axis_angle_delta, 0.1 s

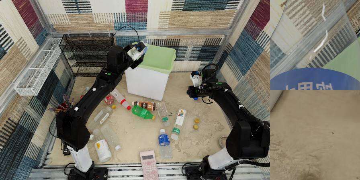R 407 -284 182, 56 14 -82, 14 -99 -8, 30. L 495 28 426, 82 -58 -4, -49 -66 -57, 58. Camera -119 49 868, 63 0 -78, -2 -100 -2

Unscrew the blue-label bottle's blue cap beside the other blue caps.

right position: 2.4 -3.1 -2.0; rotation: 0.03 0.59 -0.81 13.1; gripper: 2.3
left position: 5.1 0.3 2.7; rotation: -0.76 -0.37 0.53 14.9; gripper: 5.1
